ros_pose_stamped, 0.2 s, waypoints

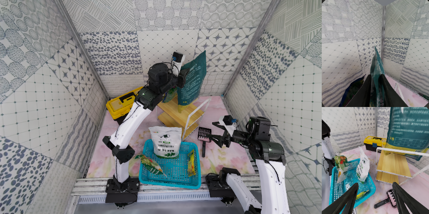R 183 -191 345, 54 75 -39, 81 -58 2, 73. L 397 -61 554, 70 -71 4, -71 -70 -2, 23. Camera -107 66 894, 63 -1 -78, -3 -100 -1
right_pose: {position: {x: 0.1826, y: -0.1906, z: 0.3448}, orientation: {x: -0.739, y: -0.384, z: -0.496, w: 0.247}}
right_gripper: {position: 0.0730}
left_pose: {position: {x: 0.3967, y: -0.0614, z: 0.5540}, orientation: {x: 0.638, y: -0.273, z: 0.667, w: 0.272}}
left_gripper: {position: 0.0232}

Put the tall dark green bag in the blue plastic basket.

right_pose: {position: {x: 0.1828, y: -0.1905, z: 0.3449}, orientation: {x: -0.739, y: -0.384, z: -0.495, w: 0.247}}
right_gripper: {position: 0.0739}
left_pose: {position: {x: 0.4015, y: -0.0623, z: 0.5531}, orientation: {x: 0.636, y: -0.267, z: 0.672, w: 0.268}}
left_gripper: {position: 0.0000}
